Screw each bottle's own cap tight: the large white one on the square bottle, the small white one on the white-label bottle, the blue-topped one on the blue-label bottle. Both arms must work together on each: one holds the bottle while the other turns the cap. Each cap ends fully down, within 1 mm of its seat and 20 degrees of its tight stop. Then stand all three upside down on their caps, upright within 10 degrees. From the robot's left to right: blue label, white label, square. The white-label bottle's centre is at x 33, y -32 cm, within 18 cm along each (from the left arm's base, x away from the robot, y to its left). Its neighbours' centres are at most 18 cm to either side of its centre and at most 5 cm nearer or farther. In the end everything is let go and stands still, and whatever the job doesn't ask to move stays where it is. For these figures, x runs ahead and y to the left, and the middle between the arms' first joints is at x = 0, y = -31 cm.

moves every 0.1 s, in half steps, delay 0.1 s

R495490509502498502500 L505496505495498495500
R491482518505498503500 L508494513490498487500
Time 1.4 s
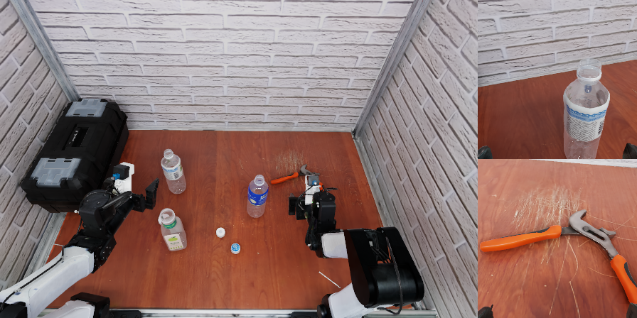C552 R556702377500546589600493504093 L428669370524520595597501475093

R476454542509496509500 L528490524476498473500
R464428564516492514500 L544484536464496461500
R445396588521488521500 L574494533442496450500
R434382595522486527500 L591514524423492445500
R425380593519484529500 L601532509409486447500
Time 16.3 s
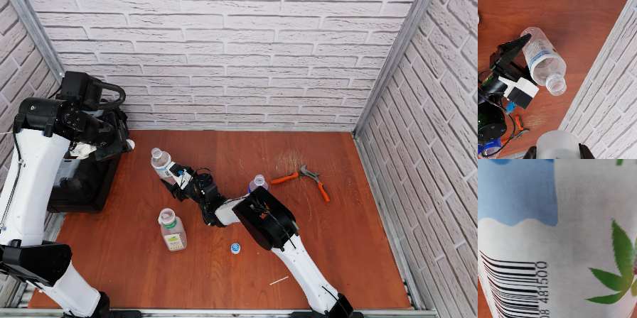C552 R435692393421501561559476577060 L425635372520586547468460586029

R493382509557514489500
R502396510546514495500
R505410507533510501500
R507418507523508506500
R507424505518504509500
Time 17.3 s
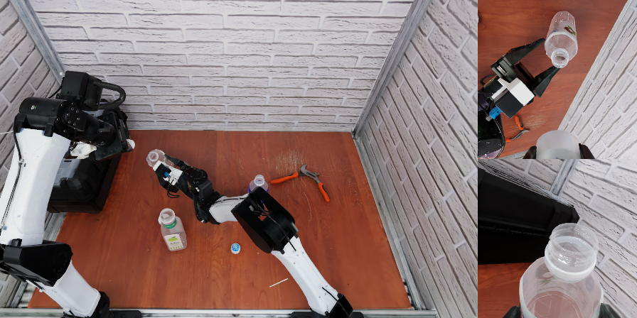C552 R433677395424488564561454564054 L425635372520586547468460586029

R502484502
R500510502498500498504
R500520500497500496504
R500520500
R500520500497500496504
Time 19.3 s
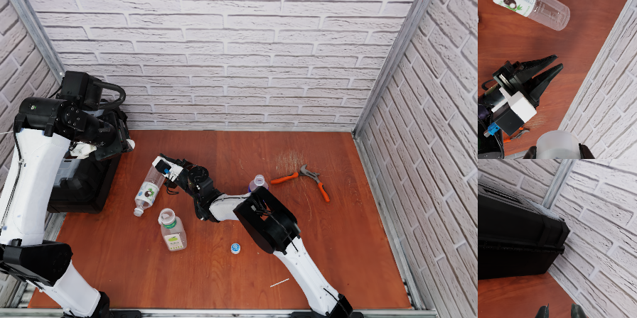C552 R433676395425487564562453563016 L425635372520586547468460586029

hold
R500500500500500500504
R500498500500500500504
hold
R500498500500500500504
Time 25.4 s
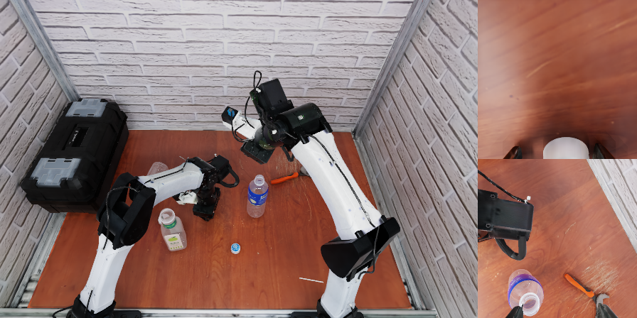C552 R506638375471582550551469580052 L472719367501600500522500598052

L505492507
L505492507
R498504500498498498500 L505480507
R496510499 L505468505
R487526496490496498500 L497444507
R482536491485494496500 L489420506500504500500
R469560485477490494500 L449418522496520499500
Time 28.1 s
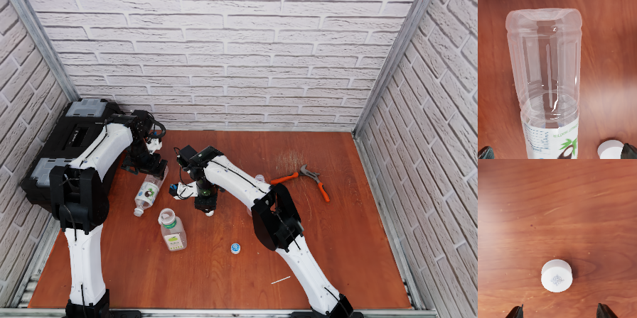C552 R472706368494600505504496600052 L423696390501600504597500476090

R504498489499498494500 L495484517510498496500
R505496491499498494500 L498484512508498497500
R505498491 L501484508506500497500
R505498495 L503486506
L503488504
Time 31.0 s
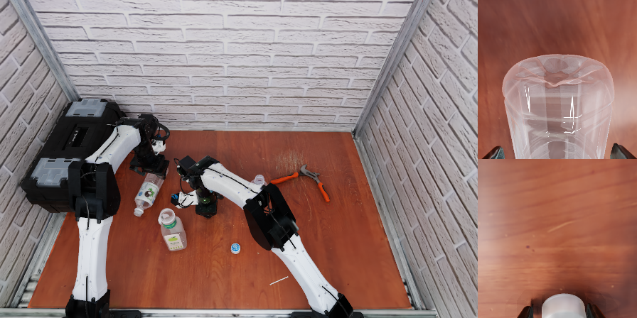C552 R473718367499600502502498600033 L423710398501600499598499478070

R500500498500500500489 L500538488488498504489
R498498498500500500489 L498526490492498503489
R498498498500500500489 L497508494496498503489
R498498498500500500494 L497502496498500502489
R498498498500500500494 L497502496498500502489
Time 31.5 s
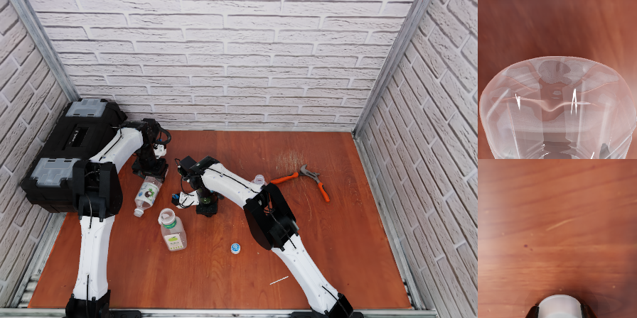C552 R473719367499600502502498600029 L423713397500600495598499479060

R498498498500500500494 L497502496498500502494
R498498498500500500504 L497502496498500502494
L497502496498500502494
L497502496498500502504
L497502496
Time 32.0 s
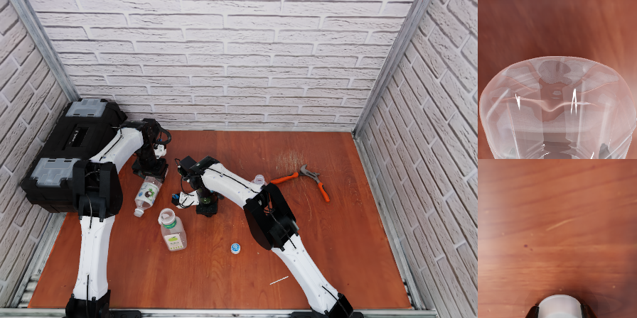C552 R473719367499600502502498600029 L423713397499600496598500479060

L497502496
L497502496
L497502496
L499502496
L499502496
L499502496
L499502496
L499502496
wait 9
R500490500 L502492498
R500482500 L504482497
R500456502 L512464498499494494500
R502434500500498500500 L522446501502490488500
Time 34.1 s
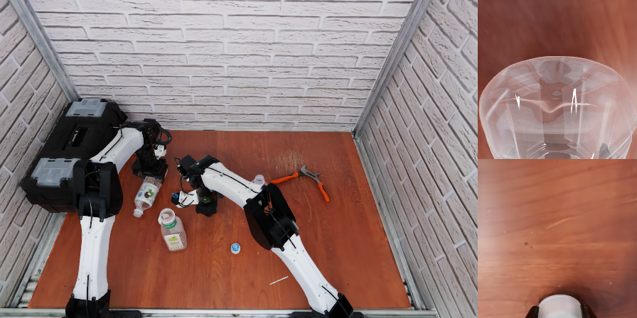C552 R472714368498600503502498600029 L422712395498600492598500480060

R517410495498490500500 L547426515508474474500
R534400487496480499500 L570412523514458461500
R549392478496468501500 L596412534516442449500
R556370483499460508500 L611418537515430441500
R557350487509452517500 L626416529506426436500
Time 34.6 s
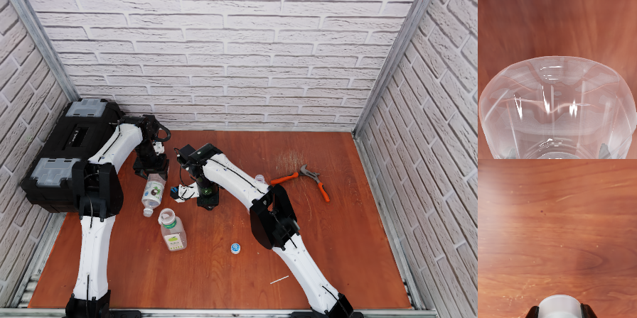C552 R476702367498600500491500600029 L430707395514599490599486505060

R557344487514446522500 L635412521501426431500
R554352483520440523500 L641410498487432429500
R550364484522434523500 L643408484477438429500
R546376485528430522500 L642404478467444430500
R542378485534428521500 L639404470459448432500
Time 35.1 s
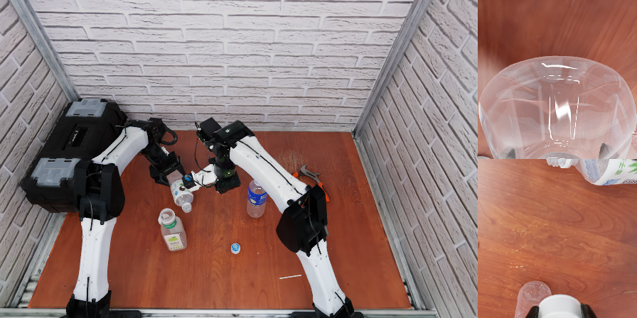C552 R486674366482598508461485591029 L450704389548587485579465550060

R540382484540430520500 L633402467451450435500
R534380487546430521500 L626398466446452438500
R529392489546436519500 L615394472445458444500
R523404492545442517500 L604392478446462450500
R515428496538452512500 L585396485455468456500
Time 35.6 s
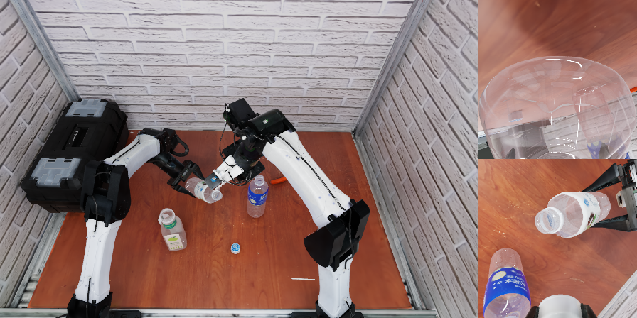C552 R494653363466592520434461564029 L470699379573562472552477582060

R512444496534460509500 L569408487458472462500
R506460499528472508500 L552418494471480468500
R504468499521480507500 L541420504485486470500
R502474500515488506500 L530426510498490474500
R500476502513492506500 L524432510505494477500
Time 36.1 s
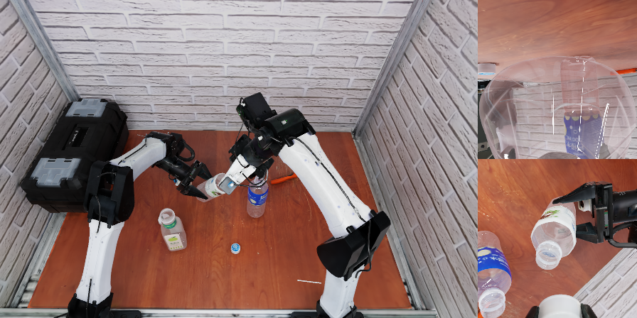C552 R496648362460588524425453547029 L476696375582548468539495592060

R502478502511496506500 L520436511509496480500
R502478502511496506500 L520434513513498480500
R502480502509498507500 L518436513513498482500
R502480502509498505500 L518436511513498482500
R502482500507500505500 L516440512514500484500
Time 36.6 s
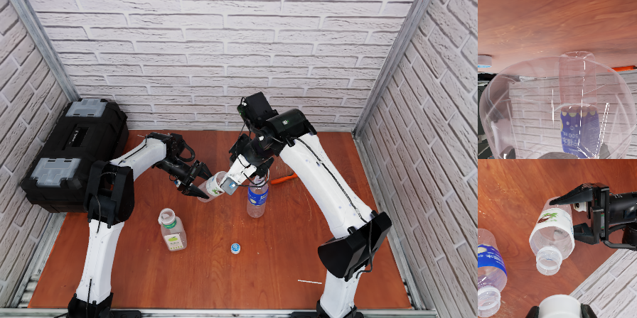C552 R496647363458587525425451544029 L477694375583545468538496593060

R500488500505500503500 L513450508512500486500
R500496500 L509468507509500491500
L503488504
R500504502
L498506502
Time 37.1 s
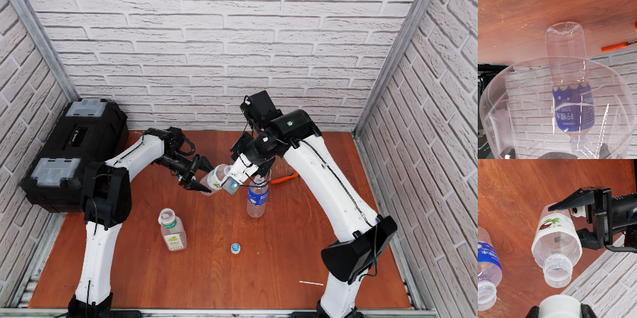C552 R496645362457586527425449543029 L479687376586541471537488592060

L498506502
L498506502
L498506500
L498506500
L498506500
L498506500
L498506500
L500506500
L498506500
L498506500
L500506500
L500506500
L500506500
L498506500
L498506500
L500506500
L500506500
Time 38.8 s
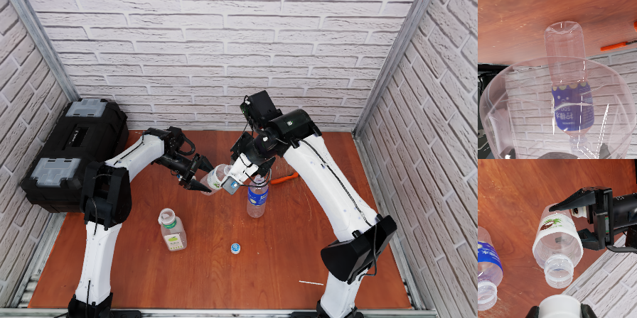C552 R496645363457586527425449543029 L479687377586542471537488592060

L500504500
L500504500
R496508503 L500504500
R493514507502498498500
R486530512503498495500
R480544517505496493500
R479552520503498493500
R475550520
R474542518
R476538518
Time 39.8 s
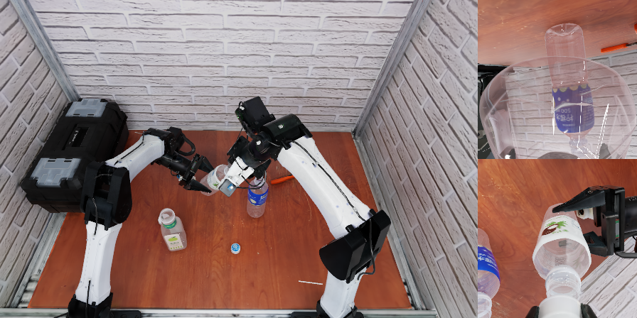C552 R494653366459587526424451543029 L479688377586542471537488592060

R478532516
R480532513
R483528511
R485522510 L502494500
R485520508495518505500 L502492498
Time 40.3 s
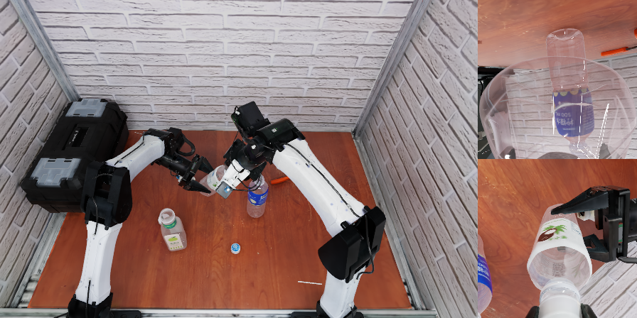C552 R492656367459587527424451543029 L478689377585543471537489592060

R485518508488536512500 L504490497
R487518508473562520500 L504490497
R487516506464582526500 L505490495
R489514506456596531500 L507488495
R489514506453602534500 L507488495
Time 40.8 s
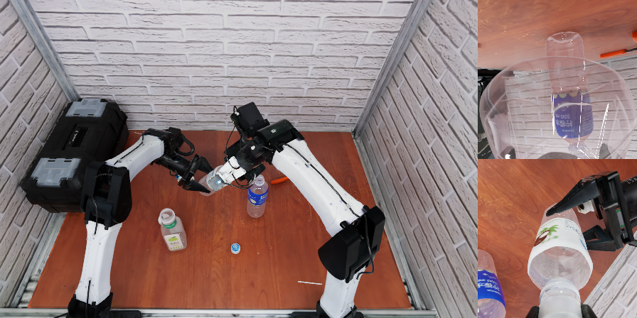C552 R492657367458587527448453571029 L478689377585544471537489592060

R489514506451606534500 L505488495
R488514504451608534500 L505490495
R488516504449610534500 L505490495
R489514506449610534500 L505490495
R489514506449610536500 L505490495
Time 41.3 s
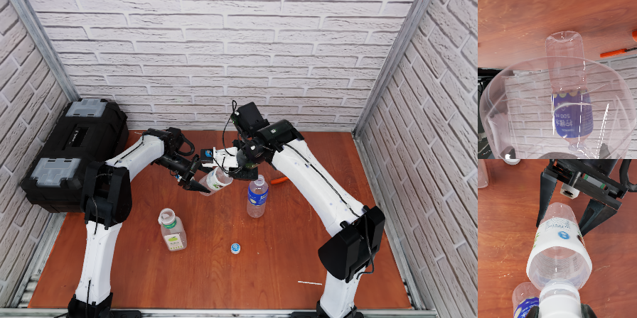C552 R492656367459587528511474596029 L478689377586543471537489592060

R488514504449608536500 L502492498
R489514506449608536500 L500494498
R489514506449608536500 L498496500
R491516505449608536500 L496496501
R491516505449608536500 L498496500
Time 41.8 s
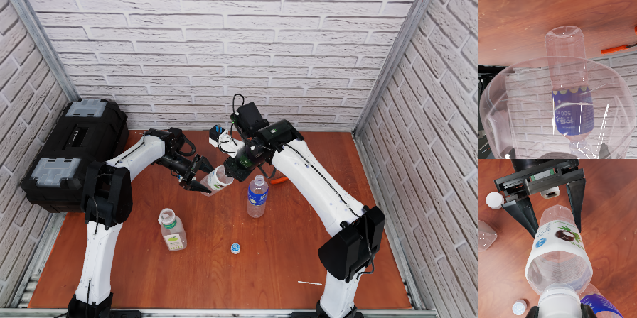C552 R492656368459587528573513567029 L479688377586542471537489592060

R491514505449608536500 L498496500
R491514505449610536500
R491516505449610536500 L498496500
R491514505449610536500 L498496500
R491514505449608536500
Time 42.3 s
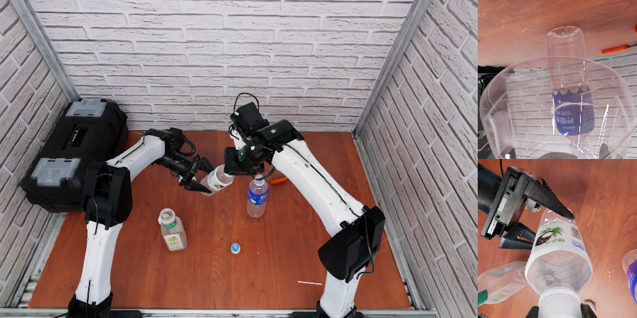C552 R492657368460587528591541503029 L479689377586542470537489592060

R491514505449608536500
R489514506449610536500
R500500500500500500500 L501496504
R500500500500500500500 L501496506
R498500500504490497500 L501496506
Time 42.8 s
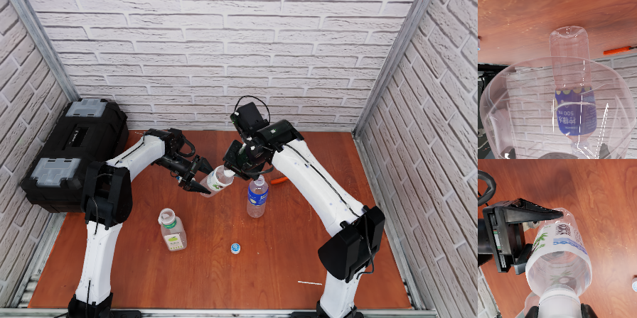C552 R492656368460587528584548472029 L479688376586542470537490592060

R495502497 L501498504
R495504497 L501500504
R496508499494510503500 L501504504
R494510499489520508500 L499504504
R494510499485528510500 L500502502
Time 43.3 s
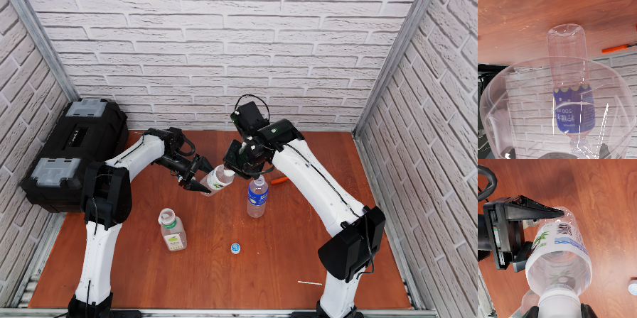C552 R492656368460587529582548470029 L479688376586542470537489592060

R494510499483532511500 L500504502
R493510497482534513500 L498504502
R500500500500500500500 L498504502
R500500500500500500500
hold
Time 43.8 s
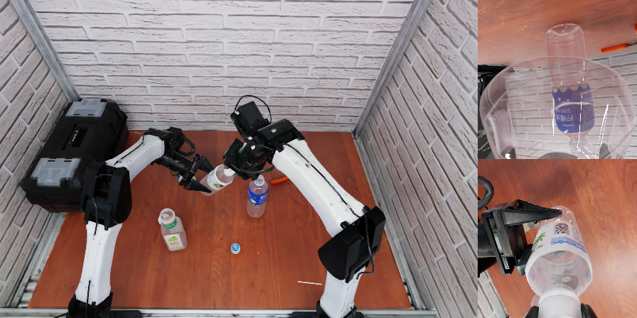C552 R492656368460587529579549463029 L479688377586542471537488592060

L498504498
L498504498
R498500498500500500524 L498504498
R498500498500500500524 L498504498
R500500500500500500515 L498506498
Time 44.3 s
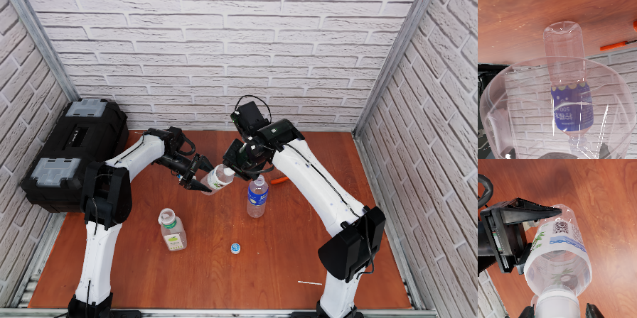C552 R492656367460587528579549463052 L479687377587540471537487592060

L496508499
L496510499
L496510499
R504490499 L496510499
R508480497 L496510499
R519456489504500499500 L497510496501502508500
R527438480 L499512494503504508500
R531414465515500496500 L516510471527516520500
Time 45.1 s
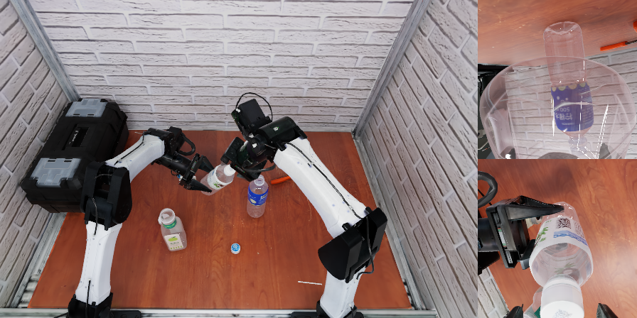C552 R493649366459586529578550463052 L479688376585543471538487592060

R530400449523498494500 L535508452547528531500
R529392439539498490500 L546500434578542545500
R524380433551498490500 L550492433599550551500
R527378441563498486508 L534494448612550555500
R536386456566502484508 L519500469618546558500
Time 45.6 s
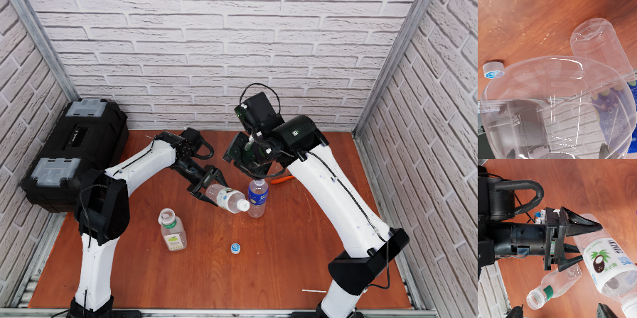C552 R495631355459579545581554477055 L489685359563573474566467567060

R540394469572502479516 L513500490623538560500
R539400476575502476512 L511496504627534559500
R527412480576496470519 L519474517632524554500
R519418479578492466513 L526452526637518549500
R503430477574488466516 L542426534642506543500
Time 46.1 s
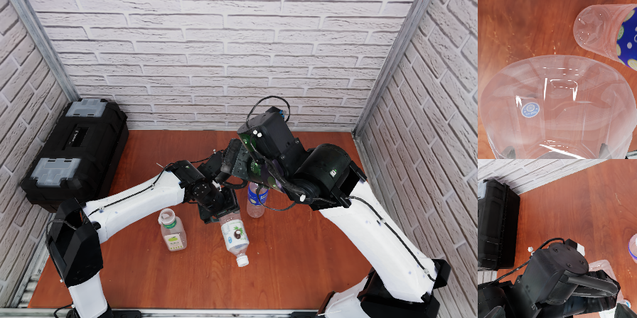C552 R498614344464558573590543510085 L494682345530591528594466510060

R490440473570486467510 L555404540647498534500
R475448468567488473506 L582404544648492525500
R466450463564490482500 L600408543647488520500
R464452461559496491500 L614430543632482516500
R466450461555500500500 L619460538618476514500
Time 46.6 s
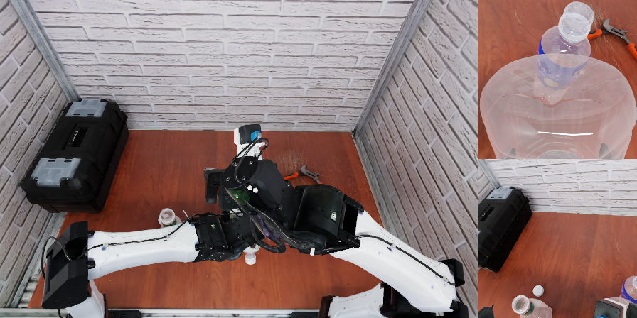C552 R489611334460539583592520535092 L512672343524553581597485481060

R467448457553504504500 L598480531595470510500
R466448449552504506500 L581476524581468500500
R471452446548506507500 L551474516559470489500
R477456445544508507500 L528482512542474481500
R494462460533510507500 L507490507525480480500
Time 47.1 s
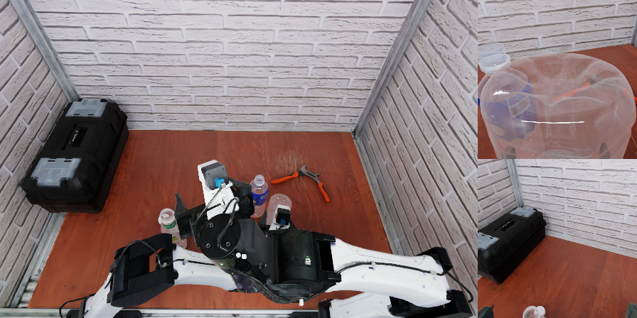C552 R477609321454516587589503546092 L528678345513515598599505486060

R506464475524512508500 L503498506515484481500
R517464491514512512500 L500506502510488484500
R520472499508510511500 L500518502506492489500
R518484501504508510500 L502524500505494491500
R516490501503506508500 L502528500503494493500
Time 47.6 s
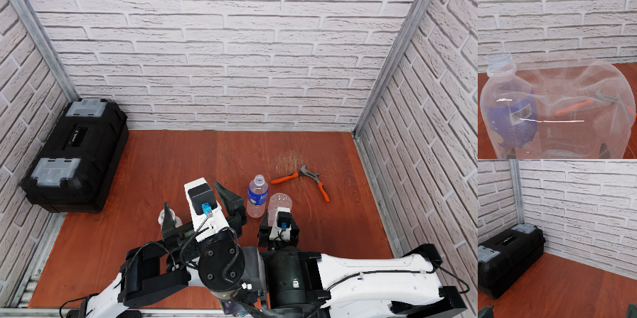C552 R476606318457507590590499543092 L528678346510508599599500490060

R514492500501504506500 L500528500503494493500
R514494500501502506500 L500526500503494495500
R514490500501502506500 L500522500503494493500
R510492500 L500522500501494496500
R504496499 L500520498501496496500
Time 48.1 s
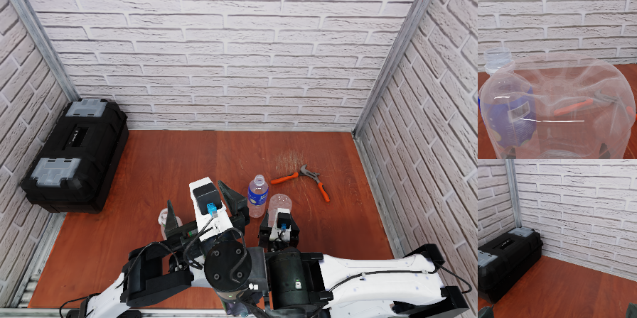C552 R478604318458505591591501542092 L528678346510508599600500490060

L500520498501496496500
R496506499 L500516500501496496500
R496504499 L502510498501496496500
R496504499 L502500498
L502496500
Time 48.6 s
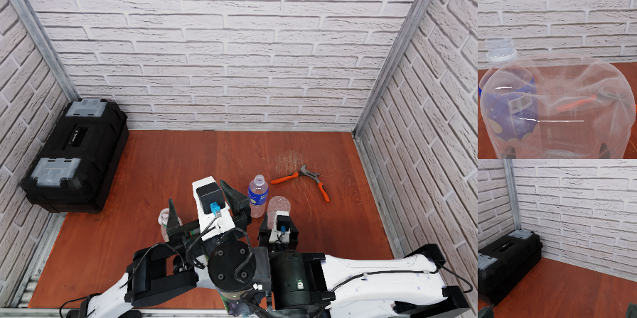C552 R478604318458505591591502542092 L527681346507507599600500493060

L504496499
L504496499
L504496501
L504496501
L504498499
L502498500
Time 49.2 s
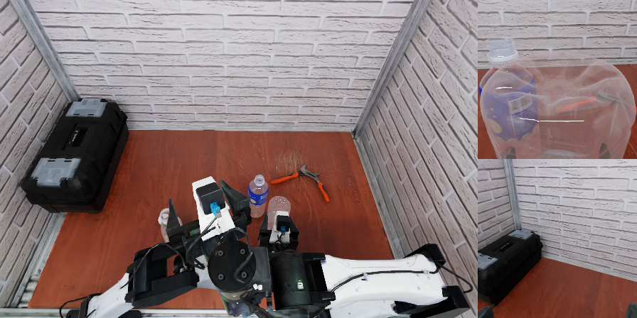C552 R478604318458505591591502542092 L528681346507507600600498493060

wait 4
L500504500
L500508500
L500508500500502500533
L500506500500502500533
L500504500500502500520
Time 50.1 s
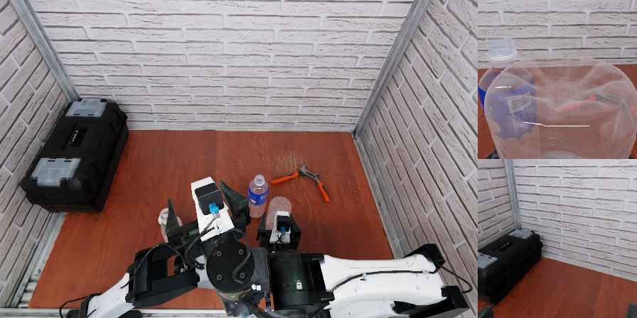C552 R478605318458505591591501542092 L528681346507507600600498493092

L500504500
L500506500
L500504500
R499494494501496494500 L498502488500504500500
R498488486504492489500 L498498474500506502500
R497466468513480478500 L493486440500514502500
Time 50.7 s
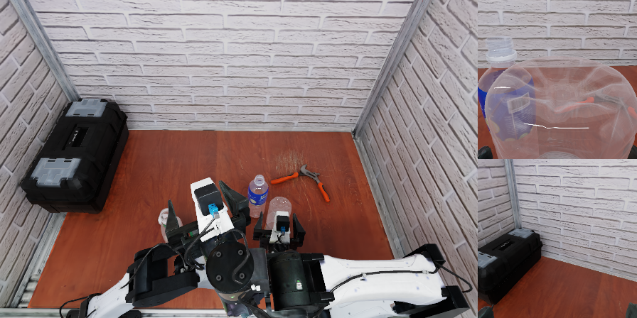C552 R478605317457505590590499543092 L528682345508507599600498492092

R499442454522470470500 L491466414500520500500
R502434447527466467500 L483404418498524472500
R508434448530466469500 L482342434493524440500
R507450454526470474500 L468296479486518409500
R502462461523474478500 L455286511479514394500
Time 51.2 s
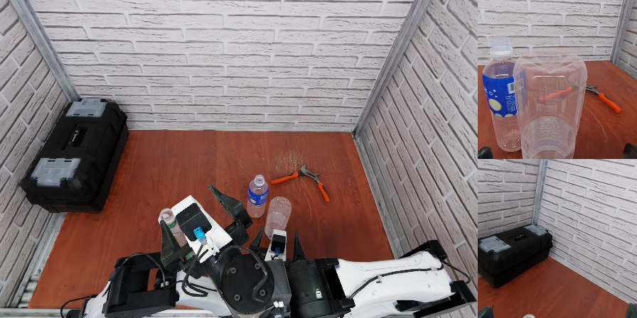C552 R476598306440503580576473558092 L525662330526506596593473477092

R496476462516478487500 L435330553473510405500
R494484462511478494500 L420378583468506422500
R494492464503482504500 L406454614461502458500
R493502469496486511500 L402510627455500487500
R489520479489496518500 L399560621444508517500
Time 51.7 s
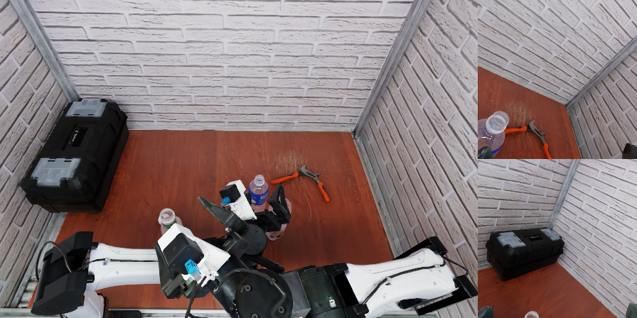C552 R473598299432503573567464565092 L509640348527510596574434486092

R484534486484502525500 L398586611435516536500
R474562502478516530500 L389590580426526546494
R468582515475526532500 L381588553421534549494
R456610531475538532500 L377582519420536547489
R452630544477544532500 L378576499422536547489
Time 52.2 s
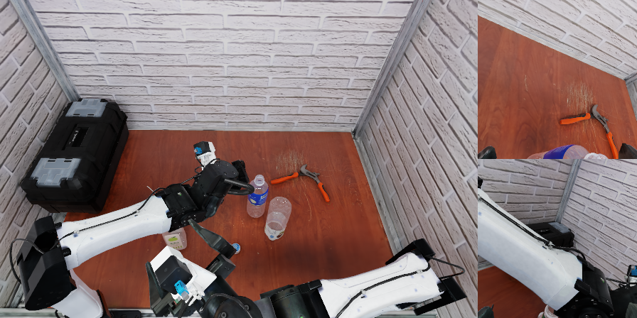C552 R466616297436505576573473563092 L486658372524555580588453505083

R458638557481546533500 L381572478428532542489
R467636564483546535500 L384570470433528537489
R476630565486540539500 L385580465434520533489
R478626564488536540500 L387584463436512528493
R483630561490528540500 L395584460436500520500
